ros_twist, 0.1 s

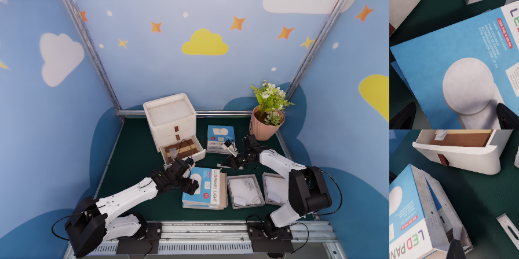R 297 -107 120, 9 77 -63, 72 -49 -49, 0. L 196 73 111, 31 -48 -82, -54 -80 26, 92. Camera -127 59 897, 65 -1 -76, 0 -100 1

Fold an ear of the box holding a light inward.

right_twist: {linear: {x: -0.005, y: 0.004, z: -0.030}, angular: {x: 0.01, y: -0.03, z: -0.01}}
right_gripper: {position: 0.000}
left_twist: {linear: {x: 0.000, y: 0.000, z: 0.000}, angular: {x: 0.00, y: 0.00, z: 0.00}}
left_gripper: {position: 0.093}
